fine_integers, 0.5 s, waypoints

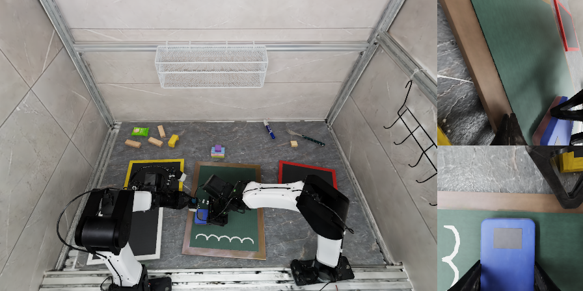R 222 59 39, 7 43 -90, 99 -15 0, 54. L 302 132 26, 18 -78 -60, -44 -61 66, 0. Camera -111 69 898, 62 -7 -78, -11 -99 1
22189,5932,3896,-21346,-18281,-4857,5450,30192,13166,2622,22151,-4255,4532,0

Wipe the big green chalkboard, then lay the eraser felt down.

21513,4332,3632,-21638,-18310,-4596,3778,29440,13553,1345,22609,-4085,4108,0
